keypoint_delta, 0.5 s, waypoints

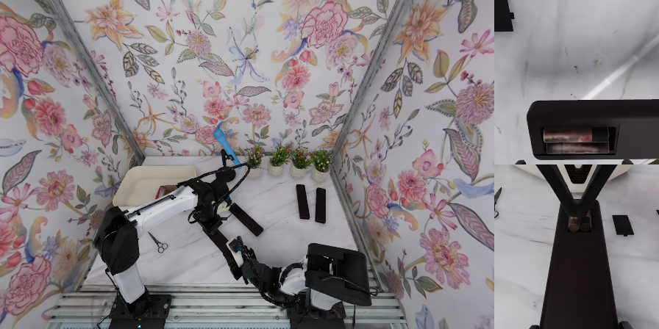R -66 789 278, -67 35 66, 71 2 70, 47. L -153 753 362, -1 100 -2, 71 -1 -71, 58. Camera 870, 0 73 68, 100 0 0

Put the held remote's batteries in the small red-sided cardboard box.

R500501500532500531468499468 L502521501499499498499500498
